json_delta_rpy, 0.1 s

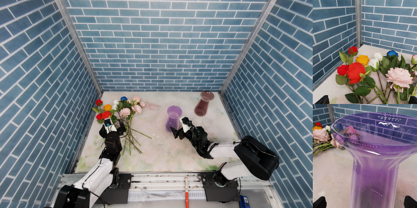R 303 -82 143, 81 55 -23, 56 -83 1, 92. L 290 340 177, 92 37 -13, 38 -93 4, 92. Camera -145 73 876, 65 -2 -76, -1 -100 1

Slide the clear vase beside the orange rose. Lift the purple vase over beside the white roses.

{"right": {"position": {"x": -9.4, "y": -2.5, "z": 7.1}, "rotation": {"roll": -0.7, "pitch": 1.5, "yaw": -2.6}}, "left": {"position": {"x": 0.1, "y": -12.9, "z": 0.8}, "rotation": {"roll": 0.1, "pitch": 0.1, "yaw": -2.7}}}
